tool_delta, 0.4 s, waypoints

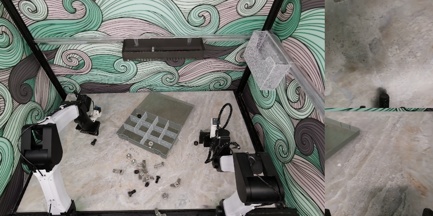R 233 805 522, 0 44 90, 100 -1 0, 93. L -373 830 535, 2 99 12, 97 1 -25, 35. Camera 881, -1 76 65, 100 2 0

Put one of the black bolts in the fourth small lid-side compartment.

R500500500500500500500 L490501493500497501501
